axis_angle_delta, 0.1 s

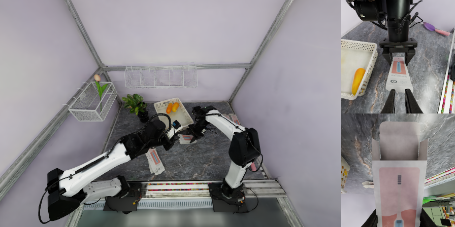R 274 -96 135, -30 47 -83, -86 -50 2, 47. L 222 -6 262, 41 -71 -57, -87 -50 1, 12. Camera -47 22 791, 64 1 -77, 1 -100 0

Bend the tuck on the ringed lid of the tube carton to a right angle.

right gripper: 3.6
left position: 0.2 -0.2 -0.7; rotation: 0.86 0.52 -0.04 1.1; gripper: 1.1
